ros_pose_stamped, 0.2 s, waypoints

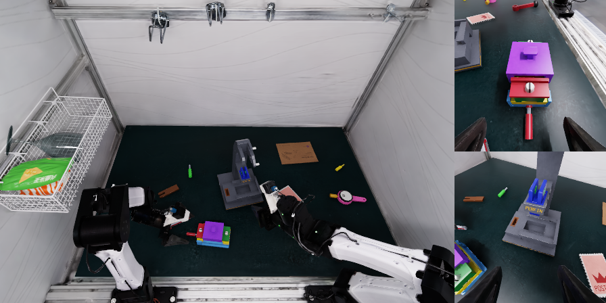R 260 -74 138, 73 44 -53, 52 -86 -1, 65. L 212 185 49, -10 -86 -50, -99 12 0, 93. Camera -121 56 877, 64 -1 -77, -1 -100 1
right_pose: {position: {x: 0.2605, y: -0.0742, z: 0.1383}, orientation: {x: -0.843, y: -0.231, z: -0.467, w: 0.134}}
right_gripper: {position: 0.0647}
left_pose: {position: {x: 0.2116, y: 0.1851, z: 0.0488}, orientation: {x: 0.575, y: -0.647, z: 0.333, w: 0.373}}
left_gripper: {position: 0.0930}

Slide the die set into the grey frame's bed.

right_pose: {position: {x: 0.2607, y: -0.0744, z: 0.1384}, orientation: {x: -0.843, y: -0.231, z: -0.466, w: 0.134}}
left_pose: {position: {x: 0.2117, y: 0.1790, z: 0.0463}, orientation: {x: 0.574, y: -0.648, z: 0.337, w: 0.372}}
left_gripper: {position: 0.0933}
